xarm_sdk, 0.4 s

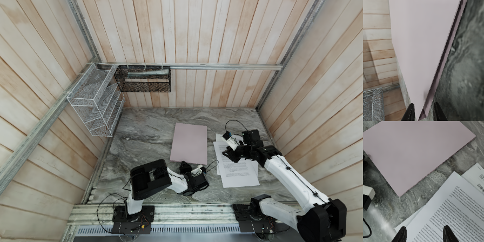R 267 -180 154, 45 44 -78, 70 -72 0, 39. L 250 50 27, 90 13 -41, -41 -6 -91, 22. Camera -126 72 876, 65 -1 -76, -1 -100 1
right.set_servo_cartesian([266.7, -179.8, 154.2, -179.7, -39.2, 44.0])
right.set_gripper_position(357)
left.set_servo_cartesian([250.3, 50.2, 26.8, -114.2, -0.1, -81.5])
left.set_gripper_position(199)

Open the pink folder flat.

right.set_servo_cartesian([266.6, -179.5, 154.3, -179.6, -39.2, 44.1])
right.set_gripper_position(365)
left.set_servo_cartesian([250.3, 52.0, 21.9, -114.7, 1.0, -81.8])
left.set_gripper_position(197)
